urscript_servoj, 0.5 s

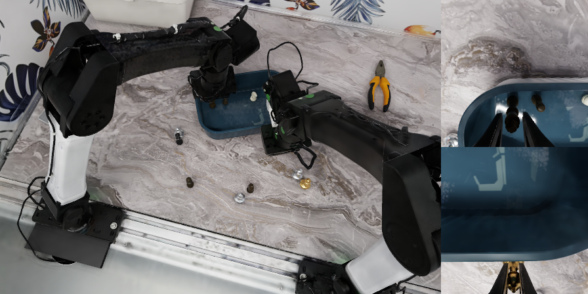R joints 37 100 61 -40 3 11, 280 -107 37, 17 7 -98, 43 -90 1, 12. L joints -37 121 95 -57 -12 -60, 369 83 57, 20 11 -97, 42 -91 -2, 25. Camera -49 -50 722, 39 11 -92, 25 -97 -1
servoj([0.6437, 1.7475, 1.0701, -0.6913, 0.0504, 0.1924]) # right
rq_move(222) # right
servoj([-0.6386, 2.1139, 1.6528, -1.0009, -0.2100, -1.0444]) # left
rq_move(188) # left

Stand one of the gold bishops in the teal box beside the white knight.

servoj([0.6314, 1.6950, 1.3593, -0.9970, 0.0488, 0.1785]) # right
rq_move(255) # right
servoj([-0.7215, 1.8007, 1.4813, -1.0931, -0.1903, -0.8737]) # left
